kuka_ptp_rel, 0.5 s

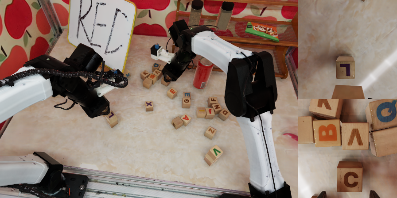R joints 29 136 118 -57 -11 -33, 447 -19 56, 14 29 -94, 89 -45 0, 45. L joints -25 68 53 -56 7 19, 220 183 132, 24 -23 -94, -70 -72 0, 29. Camera -118 -8 695, 57 7 -82, 12 -99 0

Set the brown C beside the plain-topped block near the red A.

R: PTP_REL {A1 0.00, A2 -0.06, A3 0.19, A4 -0.20, A5 0.00, A6 0.01}
R: GRIP(45.4)
L: PTP_REL {A1 -0.04, A2 -0.08, A3 -0.01, A4 0.00, A5 0.00, A6 0.00}
L: GRIP(17.9)
